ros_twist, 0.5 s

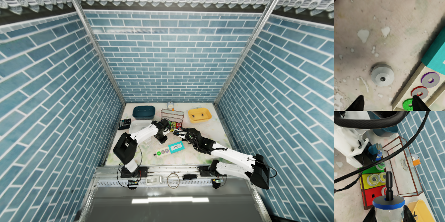R 264 -57 202, 76 46 -46, 63 -36 69, 31. L 233 95 75, 1 -11 -99, -72 -69 7, 57. Camera -107 61 891, 63 -1 -77, -1 -100 1

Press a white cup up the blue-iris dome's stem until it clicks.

right_twist: {linear: {x: 0.000, y: 0.000, z: 0.000}, angular: {x: 0.00, y: 0.00, z: 0.00}}
right_gripper: {position: 0.019}
left_twist: {linear: {x: 0.001, y: -0.001, z: -0.009}, angular: {x: 0.07, y: 0.00, z: 0.01}}
left_gripper: {position: 0.058}
